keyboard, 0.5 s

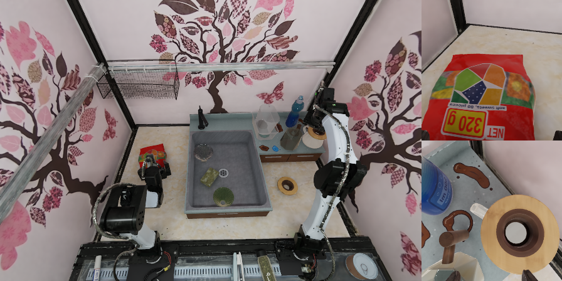R 495 618 618, 35 80 49, 81 0 -58, 50. L -301 799 505, -30 32 90, 95 4 31, 95. Camera 885, -1 77 64, 100 1 0

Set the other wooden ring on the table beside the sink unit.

R> d20 f46 w29
